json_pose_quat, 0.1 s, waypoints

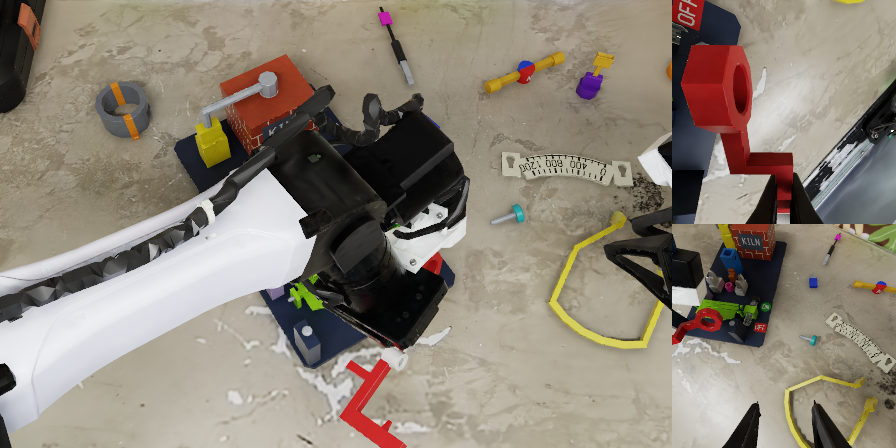R 257 -257 195, 53 49 -69, 65 -76 -4, 39. L 205 -64 117, -15 -38 -91, -61 -69 39, 9. Camera 11 17 709, 46 -3 -89, -3 -100 2
{"right": {"position": [0.257, -0.257, 0.195], "rotation": [0.152, -0.866, -0.309, -0.362], "gripper": 0.039}, "left": {"position": [0.205, -0.064, 0.117], "rotation": [0.210, 0.920, -0.332, -0.007], "gripper": 0.009}}

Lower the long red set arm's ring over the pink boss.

{"right": {"position": [0.258, -0.256, 0.223], "rotation": [0.148, -0.863, -0.313, -0.368], "gripper": 0.040}, "left": {"position": [0.217, -0.068, 0.142], "rotation": [0.271, 0.917, -0.293, 0.006], "gripper": 0.000}}
